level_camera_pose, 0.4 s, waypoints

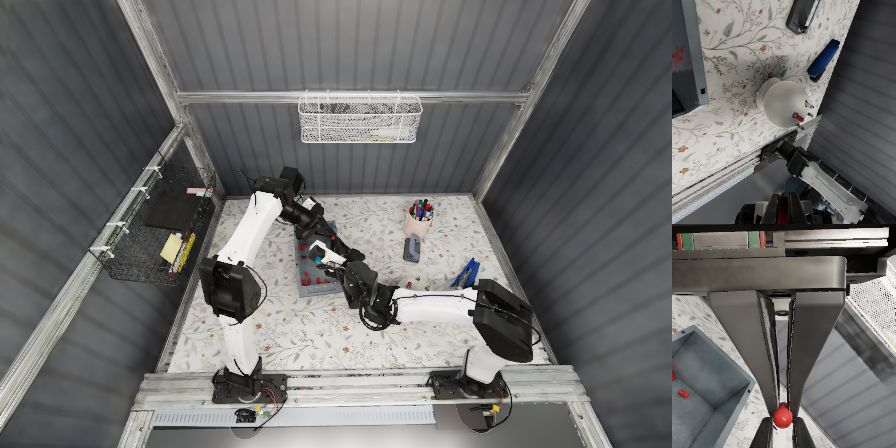R -5 632 458, -30 5 95, 66 -71 24, 12. L -19 628 482, 76 65 -7, 65 -73 24, 8. Camera 887, -1 77 64, 100 1 0
R499658364470505595566429524012 L495657370576565493565427524008

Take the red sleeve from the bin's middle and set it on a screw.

R498658365470505595566429524012 L495657370576565492565427524004
